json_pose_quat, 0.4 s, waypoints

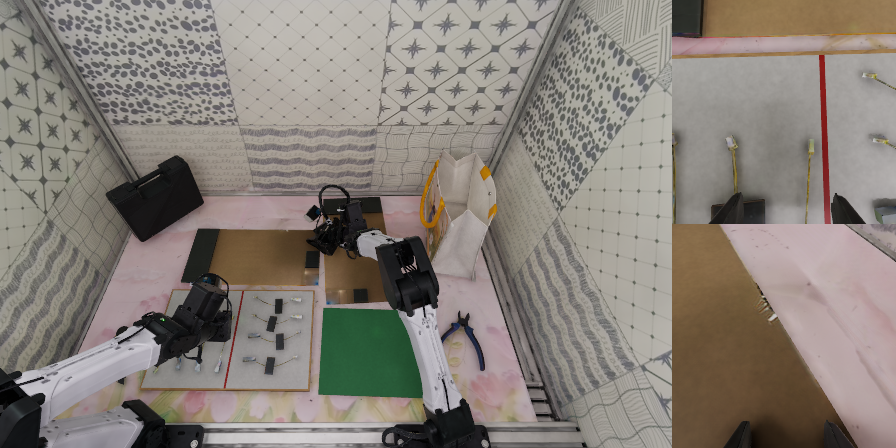R 554 -12 15, 40 74 -54, 89 -46 2, 42. L 253 210 69, 54 1 -84, -3 -100 -3, 50. Camera -116 -79 896, 63 0 -77, 0 -100 0
{"right": {"position": [0.554, -0.012, 0.015], "rotation": [0.241, -0.747, -0.459, -0.416], "gripper": 0.042}, "left": {"position": [0.253, 0.210, 0.069], "rotation": [0.009, -0.959, 0.018, -0.282], "gripper": 0.050}}

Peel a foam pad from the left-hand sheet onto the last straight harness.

{"right": {"position": [0.548, -0.016, 0.001], "rotation": [0.240, -0.761, -0.454, -0.397]}, "left": {"position": [0.310, 0.151, 0.078], "rotation": [0.001, -0.951, -0.004, -0.308], "gripper": 0.055}}
